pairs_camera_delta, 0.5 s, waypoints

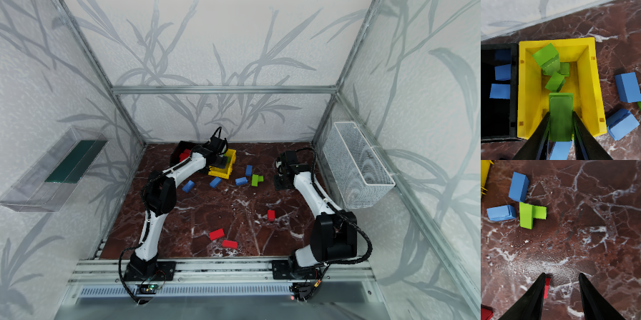R 195 120 869, -5 32 95, 99 -10 9, 43. L -111 15 1010, 13 14 98, 96 23 -16, 30. Camera 881, 0 -63 -77

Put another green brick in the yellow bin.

R: grip=+1 | L: position x=+1 y=+31 z=+35 rotation rx=-3.3 ry=-1.4 rz=+1.0 grip=+13
